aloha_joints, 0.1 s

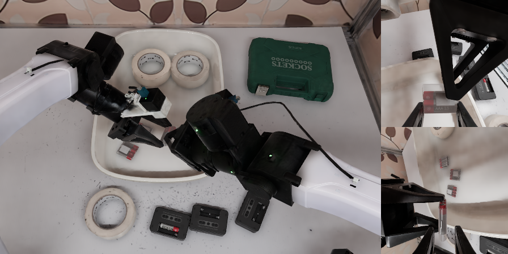R joints 51 81 58 -22 3 77, 258 1 184, 48 54 -69, -26 -67 -70, 24. L joints -23 110 85 -62 57 86, 285 31 166, -29 -78 -55, -94 35 -1, 41. Camera 0 2 729, 47 -5 -88, -4 -100 4
[-0.404, 1.914, 1.489, -1.075, 0.989, 1.495, 0.45, 0.897, 1.406, 1.015, -0.376, 0.044, 1.347, 0.26]

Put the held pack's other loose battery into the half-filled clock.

[-0.404, 1.914, 1.489, -1.075, 0.989, 1.495, 0.27, 0.901, 1.444, 1.026, -0.351, 0.050, 1.351, 0.26]
